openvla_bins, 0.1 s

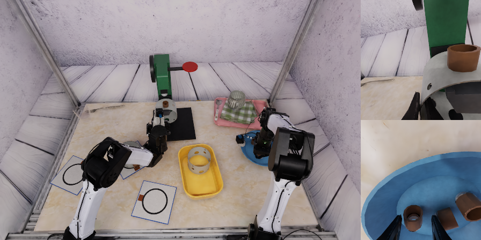R 366 153 965, 4 65 76, 29 -74 61, 39. L -115 -22 977, -17 -76 63, 97 -3 23, 5. Camera 875, -2 -65 -76

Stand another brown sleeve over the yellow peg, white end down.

128 129 128 128 128 128 113 126 125 124 129 128 126 0
